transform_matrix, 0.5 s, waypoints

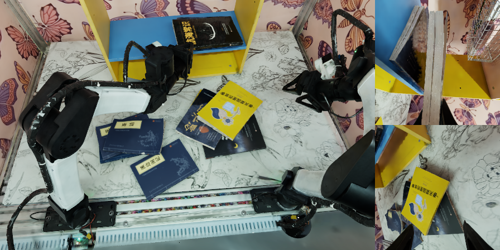R 260 -341 174, 50 40 -77, -29 -76 -58, 64. L 448 -54 204, 86 -51 -7, 6 -3 100, 14. Camera -115 2 710, 49 -4 -87, -8 -100 0
right matrix: 0.816 -0.292 0.499 0.260 -0.515 -0.759 0.399 -0.341 0.262 -0.582 -0.769 0.174; gripper: 0.064
left matrix: 0.514 0.061 0.856 0.448 0.858 -0.028 -0.513 -0.054 -0.008 0.998 -0.067 0.204; gripper: 0.014

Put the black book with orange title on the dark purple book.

right matrix: 0.753 -0.277 0.597 0.254 -0.640 -0.519 0.567 -0.301 0.153 -0.809 -0.568 0.150; gripper: 0.076
left matrix: 0.539 0.090 0.837 0.515 0.842 -0.057 -0.536 -0.066 0.000 0.994 -0.107 0.195; gripper: 0.000
